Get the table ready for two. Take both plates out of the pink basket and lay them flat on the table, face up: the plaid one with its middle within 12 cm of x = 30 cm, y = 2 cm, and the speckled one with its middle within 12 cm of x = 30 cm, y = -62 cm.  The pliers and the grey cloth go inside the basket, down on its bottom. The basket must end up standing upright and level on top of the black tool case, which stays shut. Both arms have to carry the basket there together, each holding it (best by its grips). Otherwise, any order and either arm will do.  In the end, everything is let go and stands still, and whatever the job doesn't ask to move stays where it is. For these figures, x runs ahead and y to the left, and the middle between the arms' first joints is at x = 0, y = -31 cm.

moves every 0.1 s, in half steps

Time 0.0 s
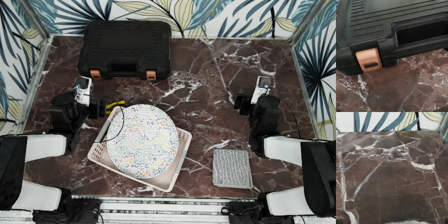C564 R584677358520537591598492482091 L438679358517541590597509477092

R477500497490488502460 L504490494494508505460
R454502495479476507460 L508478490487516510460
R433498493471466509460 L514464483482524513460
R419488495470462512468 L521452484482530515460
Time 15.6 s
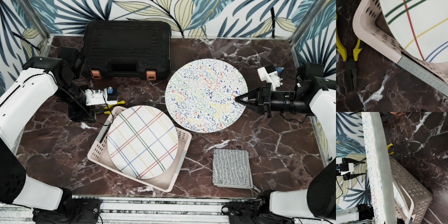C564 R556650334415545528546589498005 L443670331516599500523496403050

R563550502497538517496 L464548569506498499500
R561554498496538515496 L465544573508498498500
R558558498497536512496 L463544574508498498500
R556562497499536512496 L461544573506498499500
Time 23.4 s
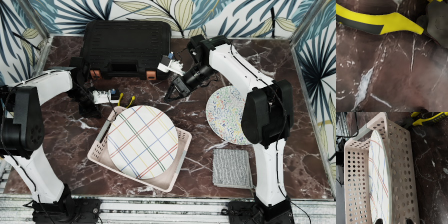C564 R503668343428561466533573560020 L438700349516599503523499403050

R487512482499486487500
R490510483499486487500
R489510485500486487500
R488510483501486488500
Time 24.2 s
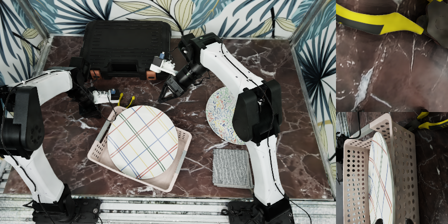C564 R499668343431562463530571564020 L438700349516599503523499403050

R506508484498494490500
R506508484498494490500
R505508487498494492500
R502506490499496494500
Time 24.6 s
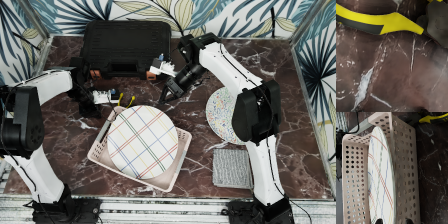C564 R499669341434564461531571564020 L438700349516599503523499403050

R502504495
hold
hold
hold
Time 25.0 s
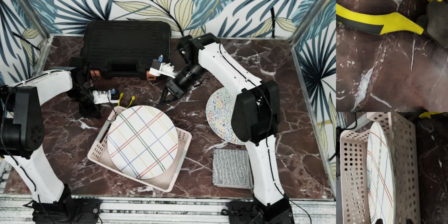C564 R500669341435565460531570564020 L438700349516599503523499403050

hold
R491514489499502503500 L502476499500496500479
R482528475495502504500 L503454501500494500479
R475536465495504504500 L509442509500484500488
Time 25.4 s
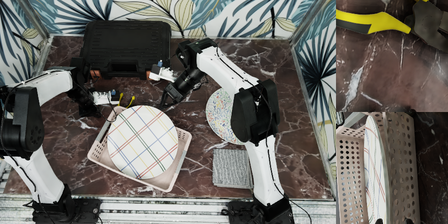C564 R499675338437564457532572561020 L438699347516599499523495403029

R469520466499504507500 L513434525504474500500
R469498477509504509500 L520438544510462502500
R471486485511506510500 L524448548512452501500
R480474496509506511500 L525458550511444504500
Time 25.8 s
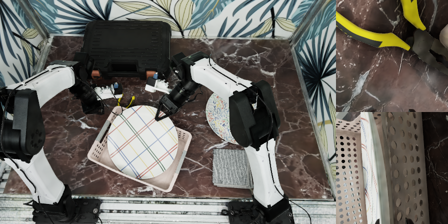C564 R496680332437564456532573560020 L442694348516599499537493408029

R486470502509506509500 L524462553511440504500
R490470507507506510500 L522464558511438506500
R495470504504504509500 L521466561511436506500
R496470502503504507500 L519472560510436507500
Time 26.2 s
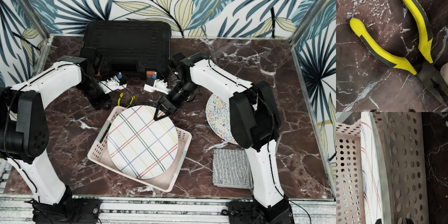C564 R495680332436564457532572561020 L448690351515599504560494420029

R496470500503504507500 L519476560508434507500
R497472499503504507500 L520484557506434508500
R497480499502502505500 L519488555506434508500
R498492501 L517496552506438508500
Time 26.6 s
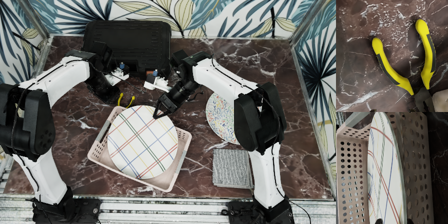C564 R495676332434563460531572562020 L453687355511599507580495440029

L513502551508442507500
L506518548508454507500
L503530545510462507500
L498536543511474506500
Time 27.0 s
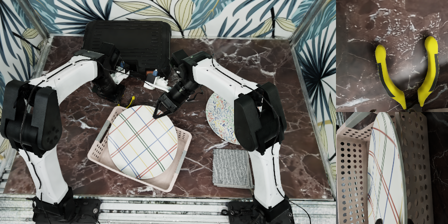C564 R494676332434563460531572562020 L456691356507600505590496457029

L495534542513482505500
L494532540512488503500
L494530536512492503500
L494528536512494503500
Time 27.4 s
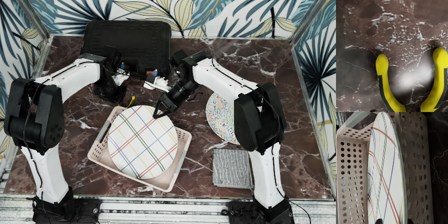C564 R494676332434563460531572562020 L456695357507600506592496461029

L493526534511494504500
L492524536511496504500
L492526535511496506500
L493522532511496506500
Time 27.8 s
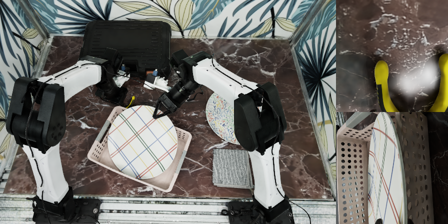C564 R494676332434563460531572562020 L456697357507600506592496461029

L493516532511496506500
L493512532511496504500
L493508532511496504500
L492508530511496504500
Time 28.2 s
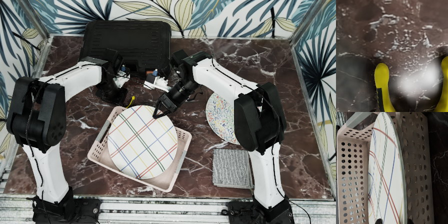C564 R494676332434563460531572562020 L456698357507599507592496461029

L492508530511496504500
L492508530511496504500
L492506526509496505500
L494504520506496504500
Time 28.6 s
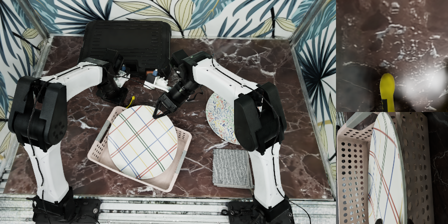C564 R494676332434563460531572562020 L456700359506599509592498462029

L496498515
L499498512
L500498509
L501498506
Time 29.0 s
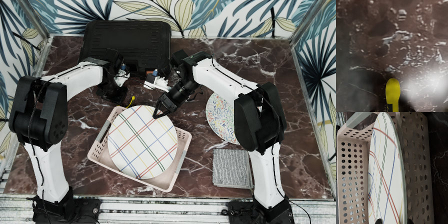C564 R494676332434563460531572562020 L455700360505599511593500462029

L502498504
hold
hold
hold
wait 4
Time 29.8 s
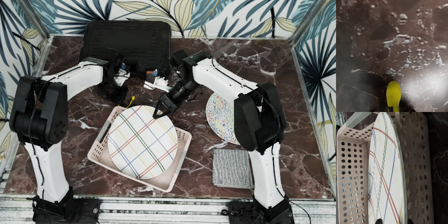C564 R494676332434563460531572562020 L456700361505599511593500462029

R500502500500500500480 L499498498500500500472
R500502500500500500480 L499498498500500500472
R498500501500500500493 L497500497500500500488
L498500496498502501490
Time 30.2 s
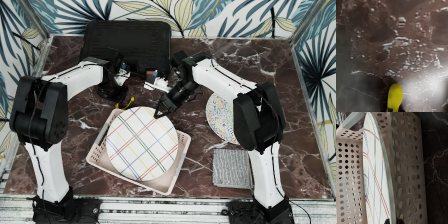C564 R495677332434563459531572562004 L456700361505599512593500462011

R498494501 L498500496498502501490
R498494501 L498500496498500501490
R501470506
R504446514
R509424520 L486484498
